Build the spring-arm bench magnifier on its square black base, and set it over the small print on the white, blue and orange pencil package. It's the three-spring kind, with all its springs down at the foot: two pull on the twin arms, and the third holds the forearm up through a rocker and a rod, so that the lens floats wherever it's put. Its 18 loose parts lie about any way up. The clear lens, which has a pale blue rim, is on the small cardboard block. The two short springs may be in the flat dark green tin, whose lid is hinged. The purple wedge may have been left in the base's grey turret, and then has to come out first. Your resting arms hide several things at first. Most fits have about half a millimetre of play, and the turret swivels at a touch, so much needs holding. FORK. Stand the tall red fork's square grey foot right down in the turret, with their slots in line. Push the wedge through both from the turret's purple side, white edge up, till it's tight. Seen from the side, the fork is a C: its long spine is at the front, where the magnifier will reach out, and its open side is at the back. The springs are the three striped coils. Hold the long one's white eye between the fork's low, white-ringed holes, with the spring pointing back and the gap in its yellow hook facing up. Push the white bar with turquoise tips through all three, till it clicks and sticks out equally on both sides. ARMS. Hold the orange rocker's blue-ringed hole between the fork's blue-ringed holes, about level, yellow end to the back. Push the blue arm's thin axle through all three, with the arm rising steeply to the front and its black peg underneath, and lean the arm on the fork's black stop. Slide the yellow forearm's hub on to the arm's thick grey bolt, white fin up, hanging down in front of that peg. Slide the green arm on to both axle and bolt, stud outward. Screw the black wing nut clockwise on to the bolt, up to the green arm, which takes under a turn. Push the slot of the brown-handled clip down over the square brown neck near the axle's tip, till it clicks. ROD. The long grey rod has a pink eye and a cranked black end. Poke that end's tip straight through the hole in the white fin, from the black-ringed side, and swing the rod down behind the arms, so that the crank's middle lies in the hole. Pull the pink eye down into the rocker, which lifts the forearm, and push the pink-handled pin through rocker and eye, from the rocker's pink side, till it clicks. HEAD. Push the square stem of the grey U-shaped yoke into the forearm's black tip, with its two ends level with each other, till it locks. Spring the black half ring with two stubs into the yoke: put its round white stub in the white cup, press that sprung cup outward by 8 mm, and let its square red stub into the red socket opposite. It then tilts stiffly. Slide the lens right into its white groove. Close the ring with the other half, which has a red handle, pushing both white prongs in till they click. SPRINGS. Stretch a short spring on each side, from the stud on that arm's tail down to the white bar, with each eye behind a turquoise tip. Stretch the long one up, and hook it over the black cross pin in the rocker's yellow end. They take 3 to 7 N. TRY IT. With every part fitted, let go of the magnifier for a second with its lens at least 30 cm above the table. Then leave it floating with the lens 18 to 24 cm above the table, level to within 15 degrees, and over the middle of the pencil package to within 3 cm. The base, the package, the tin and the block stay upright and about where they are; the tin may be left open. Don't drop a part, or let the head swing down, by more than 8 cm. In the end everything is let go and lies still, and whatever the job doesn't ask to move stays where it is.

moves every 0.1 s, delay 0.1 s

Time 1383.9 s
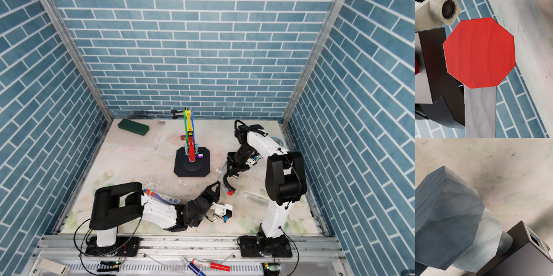C550 R527691356461589478542495409013 L515685343552517584462593505012

R502498500 L499504499499500503490
R503498501 L499504500499500503490
R503498501 L499504500499500503490
R502498501 L499504500
R501499502 L499502499
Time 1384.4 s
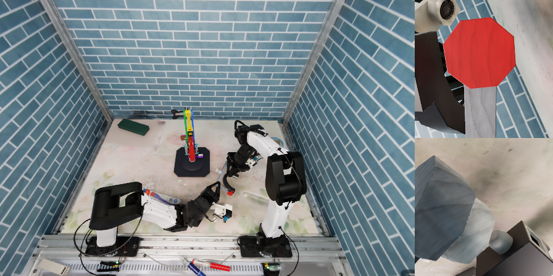C550 R527691356461589477541495409013 L515686343552518584461592505012

R501499502
R501499502
R501499502 L500498500
R501499502 L500497500
R501499502 L500497500
